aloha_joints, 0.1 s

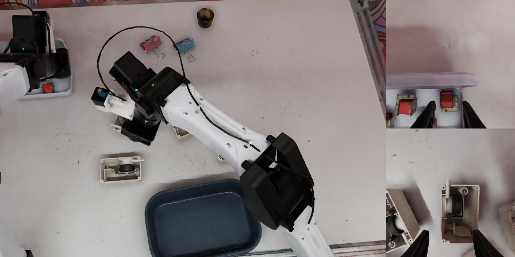R joints 47 133 117 -57 -9 -25, 341 93 75, 10 31 -95, 95 -30 0, 54. L joints -1 117 82 -20 -4 -4, 512 306 63, 57 5 -82, 9 -100 0, 32. Camera 10 -15 878, 38 -2 -93, 1 -100 2
[-0.017, 2.043, 1.431, -0.355, -0.071, -0.074, 0.35, 0.818, 2.327, 2.049, -1.002, -0.160, -0.439, 0.58]

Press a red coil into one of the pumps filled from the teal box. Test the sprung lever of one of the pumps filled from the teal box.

[-0.017, 2.043, 1.431, -0.355, -0.071, -0.074, 0.35, 0.818, 2.331, 2.044, -0.992, -0.161, -0.437, 0.58]
